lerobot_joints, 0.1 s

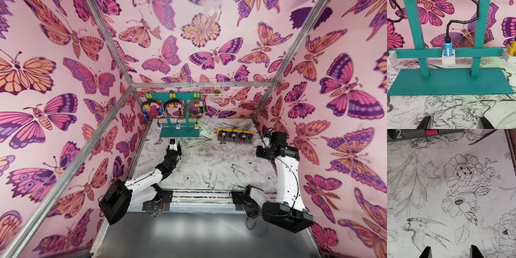R joints -19 61 68 -72 -2 -4, 219 -374 217, 41 -11 -91, -26 -97 0, 33. L joints -37 62 20 28 -37 -7, 317 191 182, 98 1 -19, 1 -100 -1, 41. Camera -107 35 872, 63 3 -78, 2 -100 -2
{"right_j1.pos": -19.0, "right_j2.pos": 61.4, "right_j3.pos": 68.4, "right_j4.pos": -72.4, "right_j5.pos": -1.6, "right_j6.pos": -3.9, "right_grip.pos": 37, "left_j1.pos": -37.0, "left_j2.pos": 61.9, "left_j3.pos": 20.3, "left_j4.pos": 28.1, "left_j5.pos": -36.7, "left_j6.pos": -6.7, "left_grip.pos": 45}

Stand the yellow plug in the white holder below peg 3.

{"right_j1.pos": -19.0, "right_j2.pos": 61.4, "right_j3.pos": 68.4, "right_j4.pos": -72.4, "right_j5.pos": -1.6, "right_j6.pos": -3.9, "right_grip.pos": 37, "left_j1.pos": -37.3, "left_j2.pos": 62.0, "left_j3.pos": 20.1, "left_j4.pos": 29.1, "left_j5.pos": -36.8, "left_j6.pos": -6.8, "left_grip.pos": 46}
